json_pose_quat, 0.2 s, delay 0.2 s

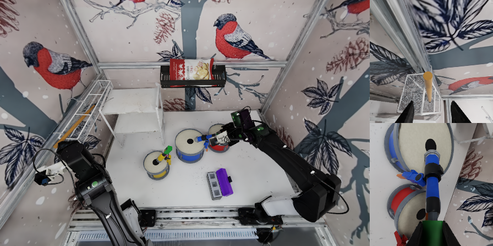R 333 -126 248, 52 40 -76, 69 33 64, 23. L 175 507 394, 54 83 -12, 20 1 98, 43. Camera -124 59 879, 65 -1 -76, -1 -100 0
{"right": {"position": [0.333, -0.126, 0.248], "rotation": [0.128, 0.481, 0.805, 0.323], "gripper": 0.023}, "left": {"position": [0.175, 0.507, 0.394], "rotation": [0.139, 0.270, 0.697, 0.650], "gripper": 0.043}}

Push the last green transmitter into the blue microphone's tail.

{"right": {"position": [0.332, -0.116, 0.238], "rotation": [0.111, 0.479, 0.813, 0.312], "gripper": 0.000}, "left": {"gripper": 0.042}}
